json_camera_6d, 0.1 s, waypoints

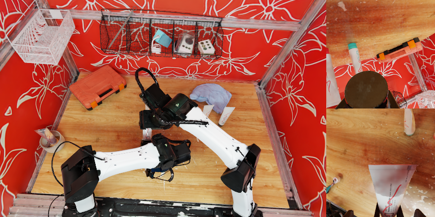R -57 60 752, -41 26 87, 91 3 42, 66. L -68 138 799, -37 -25 89, -92 -2 -39, 34. Camera 883, 3 -56 -83
{"right": {"position": [-0.057, 0.060, 0.752], "rotation": [-0.084, -0.964, 0.252, 0.909, 0.030, 0.416], "gripper": 0.066}, "left": {"position": [-0.068, 0.138, 0.799], "rotation": [-0.114, 0.968, 0.225, -0.920, -0.017, -0.391], "gripper": 0.034}}

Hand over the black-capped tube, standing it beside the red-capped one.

{"right": {"position": [-0.070, 0.081, 0.790], "rotation": [-0.070, -0.971, 0.228, 0.903, 0.035, 0.428], "gripper": 0.066}, "left": {"position": [-0.068, 0.138, 0.799], "rotation": [-0.099, 0.970, 0.223, -0.919, -0.003, -0.394], "gripper": 0.005}}
